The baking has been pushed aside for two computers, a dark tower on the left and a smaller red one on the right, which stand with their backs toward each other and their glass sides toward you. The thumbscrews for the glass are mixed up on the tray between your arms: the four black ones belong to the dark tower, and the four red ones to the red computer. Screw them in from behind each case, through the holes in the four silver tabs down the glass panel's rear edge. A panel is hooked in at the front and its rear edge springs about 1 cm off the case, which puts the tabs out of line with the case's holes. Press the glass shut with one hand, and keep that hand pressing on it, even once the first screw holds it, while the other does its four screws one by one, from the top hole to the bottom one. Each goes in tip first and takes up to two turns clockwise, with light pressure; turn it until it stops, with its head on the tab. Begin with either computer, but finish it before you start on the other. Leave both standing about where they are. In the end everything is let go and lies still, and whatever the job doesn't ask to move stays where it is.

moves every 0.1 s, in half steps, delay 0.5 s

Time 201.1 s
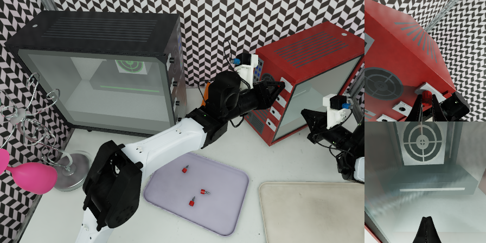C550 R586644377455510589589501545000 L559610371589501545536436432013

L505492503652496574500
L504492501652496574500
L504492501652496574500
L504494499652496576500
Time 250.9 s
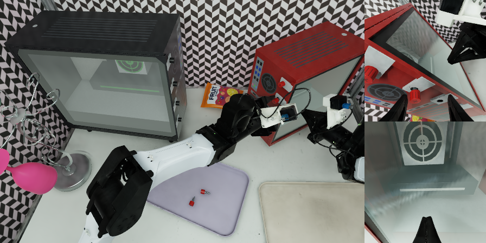C550 R586644377455510588589501546000 L559627369580516558533569435055

L488560518357502445500
L489566522349502447500
L489568524345500445500
L489568526343500445500
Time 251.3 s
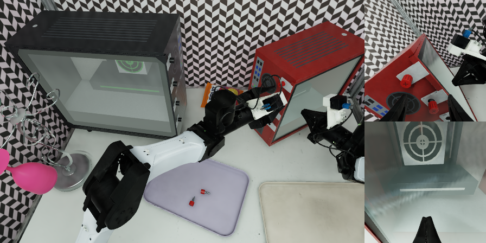C550 R586644377454510588589501546000 L558617369590494544540553426055

L488566528343498445500
L488562528343498443500
L488560528343498443500
L488558528343498443500
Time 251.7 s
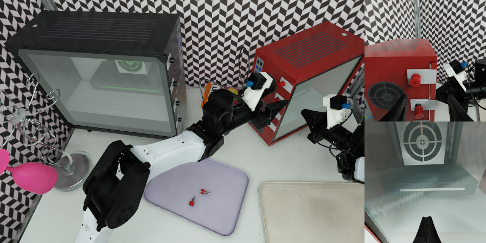C550 R586644377454510588589501546000 L558615367591490541540490409055

L493564523341500446500
L500568516341504446482
R500500500 L502570516341504446482
L499566518380500464491
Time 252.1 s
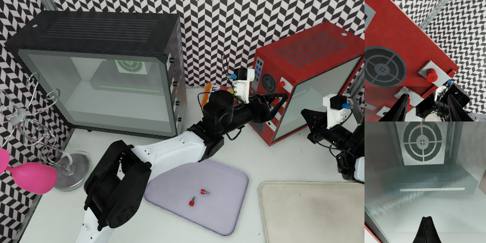C550 R586644377454510588589501546000 L558616368590491542521425438055

L495558521419494483500
L493552523451492499500
L493550521469490506500
L493550521477490509500
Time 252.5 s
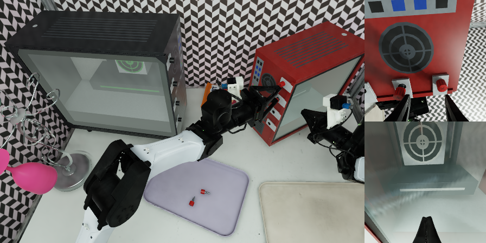C550 R586644377454510588589501546000 L558616368590490543489401500043

L493548521481488511500
L493544521486490512500
L493538519490490512500
L494528513493494509500
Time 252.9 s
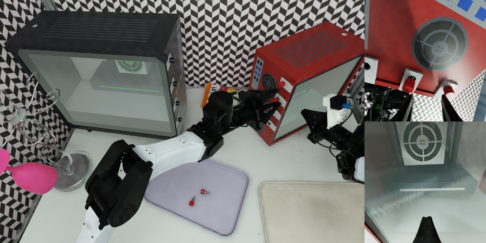C550 R586644377454510588589501546000 L558618368590492542475410535038

L495514509499496504500
L497504505
hold
hold
